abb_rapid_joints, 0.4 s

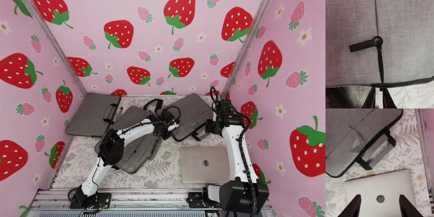R joints -6 77 78 -68 2 4, 298 -348 214, 39 -8 -92, -20 -98 0, 59. L joints -47 138 118 -49 5 10, 365 -107 36, 18 -31 -93, -85 -52 1, 12. Camera -92 -88 879, 63 1 -78, 0 -100 -2
T_ROB_R: MoveAbsJ [-6.1,76.9,78.4,-68.4,2.5,4.4], vmax, fine, tool0;
T_ROB_R: g_MoveTo 58.9;
T_ROB_L: MoveAbsJ [-47.4,137.9,117.6,-49.1,4.7,10.2], vmax, fine, tool0;
T_ROB_L: g_MoveTo 12.0;

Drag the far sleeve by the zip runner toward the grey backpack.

T_ROB_R: g_MoveTo 59.6;
T_ROB_L: MoveAbsJ [-47.4,137.0,118.8,-48.9,4.9,10.1], vmax, fine, tool0;
T_ROB_L: g_MoveTo 0.0;
